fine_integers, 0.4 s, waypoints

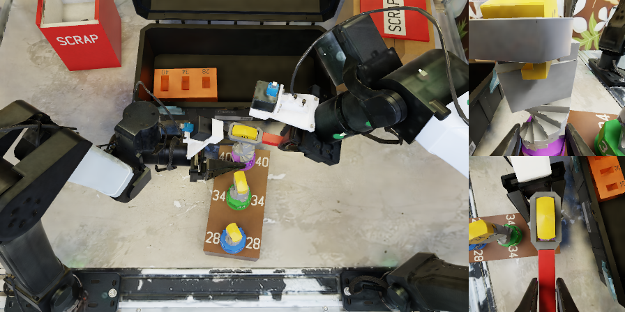R 229 -90 200, 9 47 -88, 97 -22 -2, 16. L 242 -13 106, -1 -99 -12, -100 1 0, 45. Camera 4 9 721, 35 -2 -94, -1 -100 2
22854,-8961,19958,-21658,-17164,-5392,1588,24199,-1350,10551,12915,-13020,11467,4501

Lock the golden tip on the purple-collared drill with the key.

20514,-8338,20691,-26929,-9896,-7044,0,24113,-1330,10251,12890,-13064,11523,2452
